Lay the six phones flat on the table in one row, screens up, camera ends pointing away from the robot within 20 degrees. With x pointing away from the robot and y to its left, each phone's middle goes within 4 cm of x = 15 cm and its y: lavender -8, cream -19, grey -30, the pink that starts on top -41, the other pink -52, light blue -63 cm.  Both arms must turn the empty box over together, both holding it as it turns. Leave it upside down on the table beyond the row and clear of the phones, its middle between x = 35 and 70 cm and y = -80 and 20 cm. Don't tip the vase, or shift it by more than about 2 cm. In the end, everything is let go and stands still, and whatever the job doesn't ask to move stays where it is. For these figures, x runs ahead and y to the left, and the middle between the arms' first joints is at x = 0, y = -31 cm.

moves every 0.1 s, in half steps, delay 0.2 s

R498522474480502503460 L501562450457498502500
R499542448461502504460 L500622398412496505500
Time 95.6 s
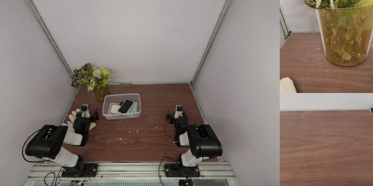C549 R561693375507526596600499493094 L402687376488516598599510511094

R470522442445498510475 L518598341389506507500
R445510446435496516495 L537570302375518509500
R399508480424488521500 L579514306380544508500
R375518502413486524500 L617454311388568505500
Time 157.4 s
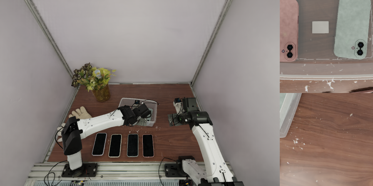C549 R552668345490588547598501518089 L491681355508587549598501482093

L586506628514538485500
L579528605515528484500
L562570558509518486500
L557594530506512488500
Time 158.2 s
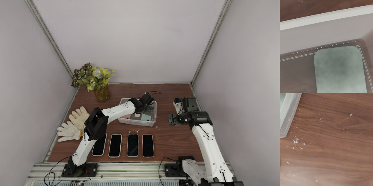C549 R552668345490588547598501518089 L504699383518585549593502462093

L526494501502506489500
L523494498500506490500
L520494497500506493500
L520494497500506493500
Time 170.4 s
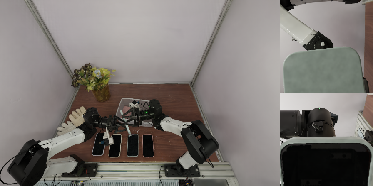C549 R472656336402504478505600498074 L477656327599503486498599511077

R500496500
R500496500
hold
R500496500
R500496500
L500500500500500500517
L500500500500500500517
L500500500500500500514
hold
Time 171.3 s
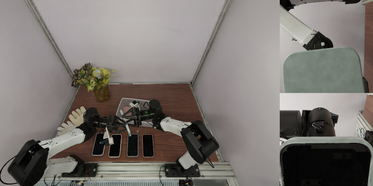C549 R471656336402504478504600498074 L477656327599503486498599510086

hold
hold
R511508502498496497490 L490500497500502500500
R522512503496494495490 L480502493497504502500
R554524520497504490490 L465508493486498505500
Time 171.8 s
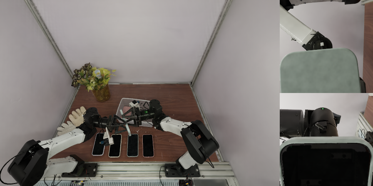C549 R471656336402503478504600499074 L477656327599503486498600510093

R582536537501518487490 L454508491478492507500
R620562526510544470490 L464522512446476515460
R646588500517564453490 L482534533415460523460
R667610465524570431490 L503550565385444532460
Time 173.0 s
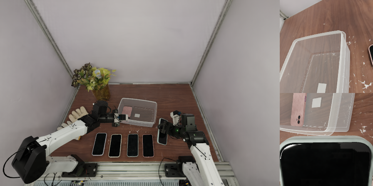C549 R531678334444568548577564500074 L477669348586544525501549413000

R653580475458480402490 L490554594423360544500
R602592487470484438490 L495546598445360540500
R558602498484490465490 L501538603462362540500
R527608493491494484490 L517548594481388529500
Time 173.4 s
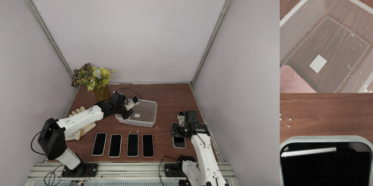C549 R557690332492594533600509498074 L484677367549578539555508417000

R511596492495496494490 L527558584496414518500
R508576494496498495490 L513588548500450510500
R506564491495498496490 L511600529504476502500
R504546485493500498490 L498590507502490503500
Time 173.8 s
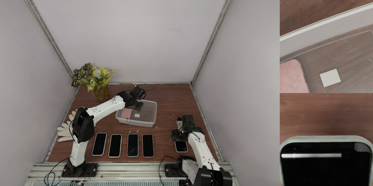C549 R561707330499597526600501500074 L491685382516587546587509452000

R503536478490500497490 L496574501501496504500
R502522479492500499490 L501544504
R503516478489500498490 L503522508
R503514478489500498490 L503508508
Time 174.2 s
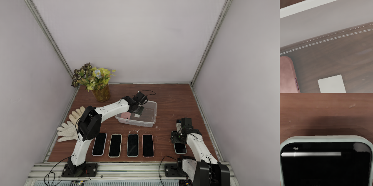C549 R561713330499597526600501500074 L490699382510589544590511457000

R502514476489500498490 L502508506
R502512479489500498490 L501508504
R502512476489500498490 L501508504
R501512477490500500490 L500508503
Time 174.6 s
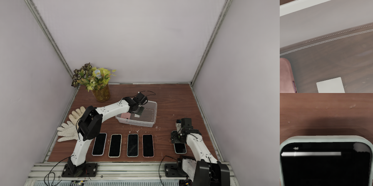C549 R562714330500597526600500500074 L490700382511589545590511457000

R502510479490500500490 L501508502
R501506484493498500490 L500508500
R501502492 L500504500
R500502497
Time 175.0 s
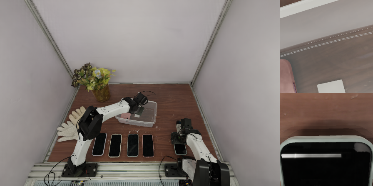C549 R562715328500597523600500500074 L491701383510588546590512458000

hold
hold
hold
hold
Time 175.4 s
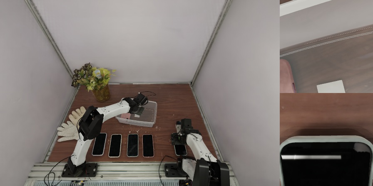C549 R562715327500598521600500501074 L491701383510588546590512458000

R501498502502500499516
R501498502502500499516
R500498500502500499513
R500498500
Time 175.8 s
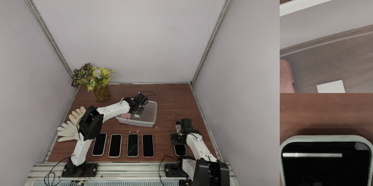C549 R562715327500598521600500501082 L491701383510588546590512458000

R498498501
R498500501
R497486482491502501500
R497472465485502503500
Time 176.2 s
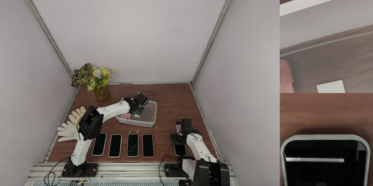C549 R562715327500598522600500501089 L491701383510588546590512458000

R497428465485504503500
R496390474487504502500
R490362503495512504461
R482356523501518504461
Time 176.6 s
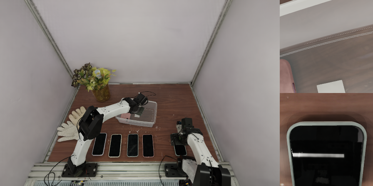C549 R562709325500598519600500501089 L491701383510588546590512458000

R446394562503524508479
R415434597504528512500
R382476620499530516500
R373492638499532518500
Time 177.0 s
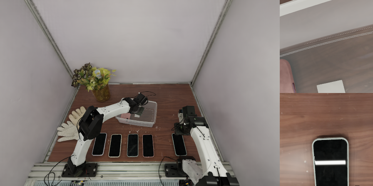C549 R557686335499596527600501497051 L491701383510588546590512458000

R371490646503530518500
R375480644507528517500
R400482618507520512500
R422490587504512509500
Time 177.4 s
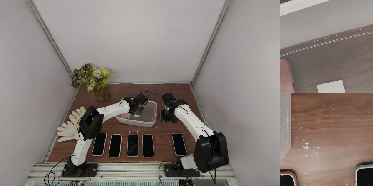C549 R537686355495598521599507490051 L490701383509588546590512458000

R459496545501508504500
R479496523500506503500
R489498508
R494500505
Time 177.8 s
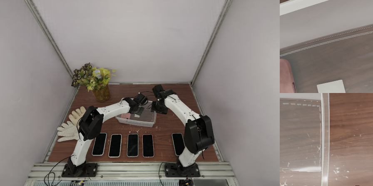C549 R526684368492597524598511485051 L490702382509588546590512458000

R492502503
R492502503
R494502502
R496500501
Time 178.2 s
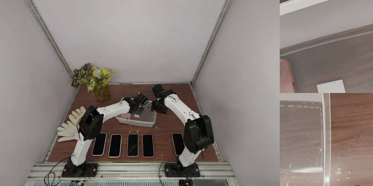C549 R525684369492597524598512484051 L490702382509588546590512458000

hold
hold
hold
hold
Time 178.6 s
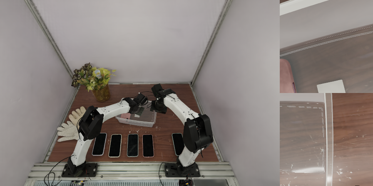C549 R525684369492597524598512483051 L490702382509588546590512458000

R495514516507500502500
R488528531511500505500
R487566539510500503500
R488600538
R493602525500500500500
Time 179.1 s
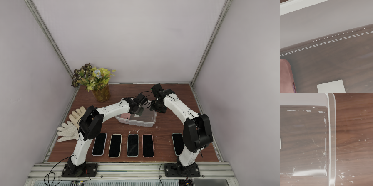C549 R524686371491596526598513484051 L490702382509588546590512458000

R496584515500500500500
R500542510503500500500
R501518504503500500500
R503510500501500502460
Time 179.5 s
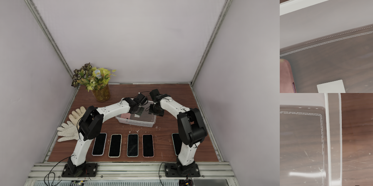C549 R523701373493597523598511483051 L490702382509588546590512458000

R503510498500500500460
R505510496500500500468
R503510498500500500488
R502510496498500501492
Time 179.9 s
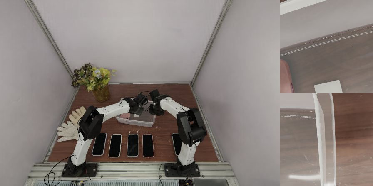C549 R523701374493597524598511483010 L490702382509588546590512458000

R502510496498500501493
R502510496498500501493
R496506501501496512493
R486504505504494522493
R482500506507492537493
R482498506510492547493
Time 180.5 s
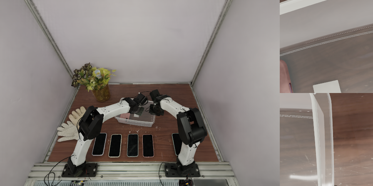C549 R523701374492597525598512483008 L490702382509588546590512458000

R484496505511492556493 L499500498
R482494506512490561493
R482494506513488562493 L498500497500498503500
R484494505514488564493 L495500494
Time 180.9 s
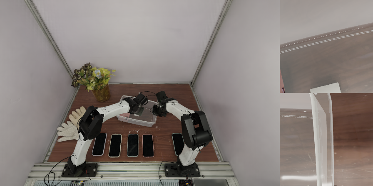C549 R525702374475592529594531484008 L490701383509588546590512458000

R487496502513488562493 L497492492499498508500
R490496500514488559493 L499484491498498511500
R492498499512490551493 L507476492499498513500
R492498499510490545493 L509482491501498514500
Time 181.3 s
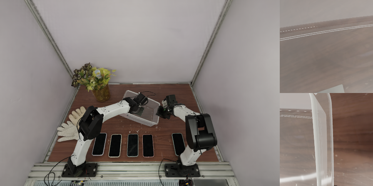C549 R528703374454583533584552484008 L490701382509589545590513458000

R490500497508490539493 L506496491499498518500
R492500496506492535493 L505504489497498517500
R491502494504492526493 L502506493498496514500
R492502493500494520493 L499508496500496510500
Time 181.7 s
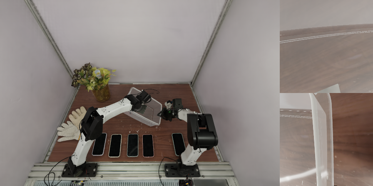C549 R530705373438570536570570486008 L495693382508588547589515457000

R492502493499494513493 L496512498500496510500
R494502492497496510493 L493516500501496509500
R493500490498496507493 L491518501500496507500
R494500492498496507493 L491520501500496507500
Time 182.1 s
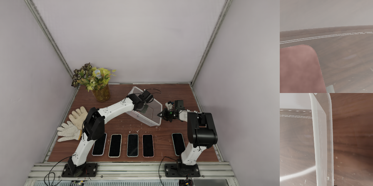C549 R530706373433565537565575488008 L497692381507588547589516457000

R494500492495496506493 L490520500499498508500
R494500492495496506493 L490520500499498508500
R498508487489500495493 L490520500499498508500
R503514483484502485493 L490518500500498507500
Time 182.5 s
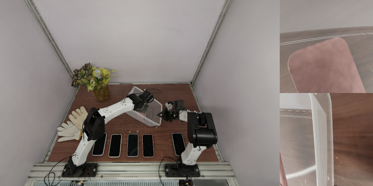C549 R530706373433564537565575488008 L497692382506588547589517457000

R503512483480504465493 L490518500499498506500
R507508482478506449493 L492518499499498506500
R504504482478506437493 L492512499497496500500
R506502481479508431493 L494502502498494494500
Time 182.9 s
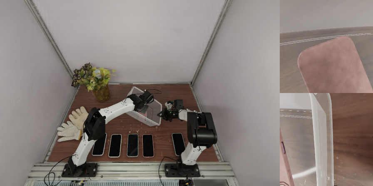C549 R529706374436568535569571487008 L496693382504588548589519458000

R506504481479508431493 L488494507499490488500
R507504480480508433493 L482486513498488484500
R510506480481508437493 L474478519500484480500
R514506482482508441493 L475462523501482474500
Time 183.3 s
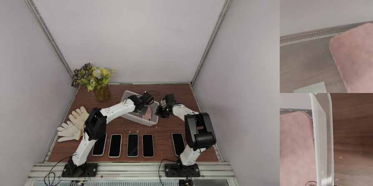C549 R526703374454583532584552486008 L495696381502589546589520459000

R515508484484506447493 L478450524504484472500
R518508484485506449493 L485438523505484469500
R515508487489504461493 L485436523506484468500
R515506489492504469493 L482440523505484469500
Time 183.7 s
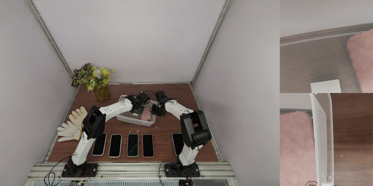C549 R522701375478593528595527485008 L488700383499590543593516468000

R517508490493504478493 L481448521504486472500
R517506493495502484493 L484450522506488474500
R517508493495502486533 L494460519507492475540
R517508493495502486533 L502468516509496479540
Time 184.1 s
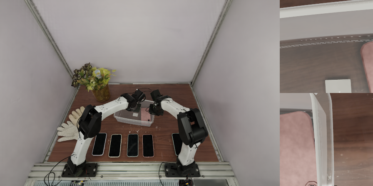C549 R521701375486595526597519484008 L483699385502590543597509476000

R524486475491500484540 L509474513509498481540
R526454464491498484521 L513478511510500483540
R536396451501488487540 L514478512510500483540
R544342448513478491535 L512484513508500484528
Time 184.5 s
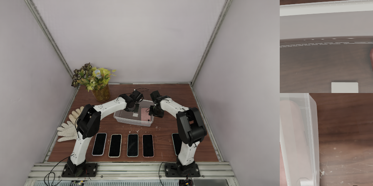C549 R523704371490598519598514483052 L481701386503591542598507480055

R572330435534460492520 L512484513508502484512
R594348422545448490500 L514488512507502485505
R623388398544446483500 L510488510506502488500
R629414386540446476500 L509486509506502488500
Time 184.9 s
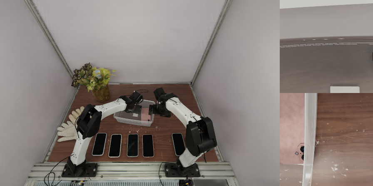C549 R528685363489596525599513495091 L481705386504590543598506480092

R605434413533464478500 L509482509505502489500
R578446441529480482500 L509478509505502489500
R539470472516486488500 L510472510505502489500
R518488487509490491500 L510472510505502489500
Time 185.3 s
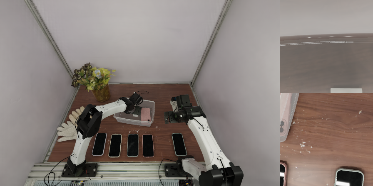C549 R547672348489590542599507512092 L480707385504590543598506480093

R506492495505492494500 L510472510505502489500
R505492496504496495500 L510472510505502489500
R506488498506498495500 L507474510505500489500
R506488501506498495500 L506474508504500492500
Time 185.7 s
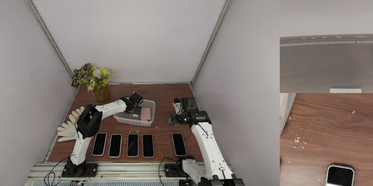C549 R551670345489589545598503517092 L481707386505590543598505480093

R506488501505500496500 L506476505504500495500
R506488501505500496500 L504482502
R506490501 L503490500
R504492502 L503494500
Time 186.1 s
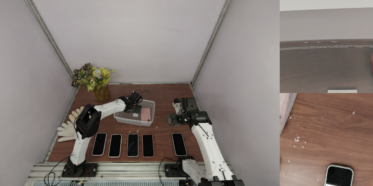C549 R551669344489588546598502519092 L481705387507589544598502480093

R504494502
R502494503
R501494502
R500494503
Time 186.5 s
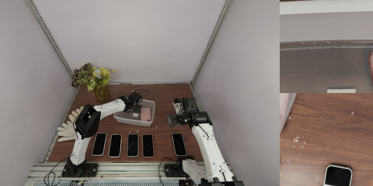C549 R551669344490588546598501519092 L481704387508589545598501480093

R500496503
hold
hold
hold
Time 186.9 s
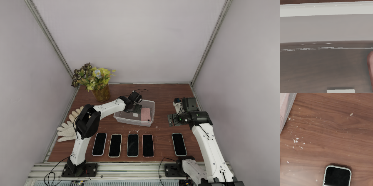C549 R552668345490588547598501519092 L482703387508589545598501480093

hold
L513502498500500497500
L528502497500502493500
L562500497501504487500
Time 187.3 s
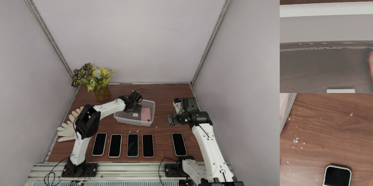C549 R552668345490588547598501519092 L482703387508589545598501480093

L594504493500506483500
L615514488499508481500
L616536482497510485500
L584550483494508492500
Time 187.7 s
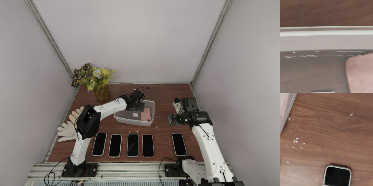C549 R552668345490588547598501519092 L488698388514587548598496479093

L559550492494506495500
L530542498494502499500
L516536501
L507538500
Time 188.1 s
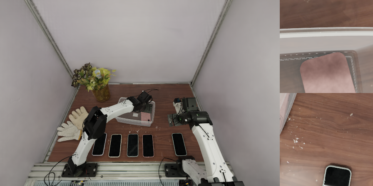C549 R552668345490588547598501519092 L504698385523585547596489473093

L503542498494500502500
L502544496492500503500
L502540496494500502500
L502526496
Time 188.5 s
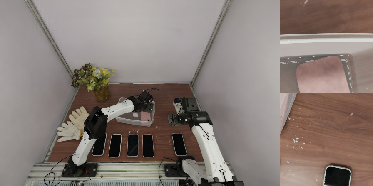C549 R552668345490588547598501519092 L506698386524584548595488473093

L502510499
hold
hold
L496502498
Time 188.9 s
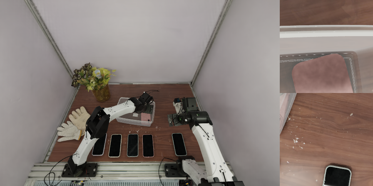C549 R552668345490588547598501519092 L506703386524586546596488473093

L496502498
hold
L500496500
L500494500
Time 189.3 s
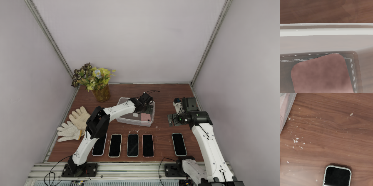C549 R552668345490588547598501519092 L506704386524586545596488473093

L500494500
L500496500
L500496500
L502506503503498500500
L506518508504498499500
L504542505505498504500
L498566504504498509500
L494570499502498513500
L495566496501498514500
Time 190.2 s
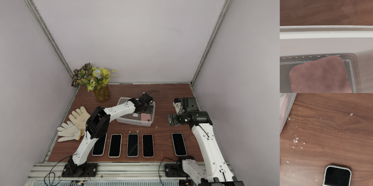C549 R552668345490588547598501519092 L506705386524585547596487473093

L496544498501500512500
L498524501503498508500
L497516502502498506500
L497514502502498506500
